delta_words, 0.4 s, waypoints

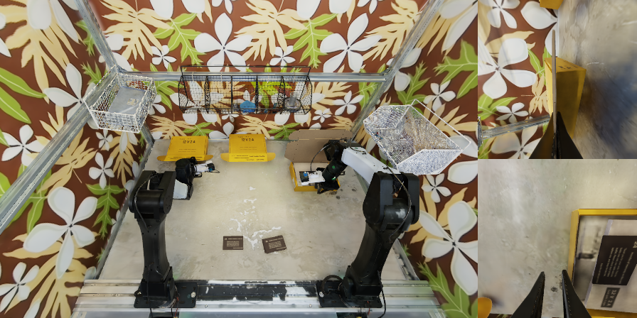R 357 736 429, -12 99 -7, -1 7 100, 22. L -232 744 612, -2 27 96, 0 96 -27, 2. Camera 802, 0 77 63, 100 0 0

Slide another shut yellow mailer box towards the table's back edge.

R right 8 up 18 away 25 tipaway 8 ccw 1 tipright 1 open 1 L left 4 down 1 away 22 cw 2 close 2
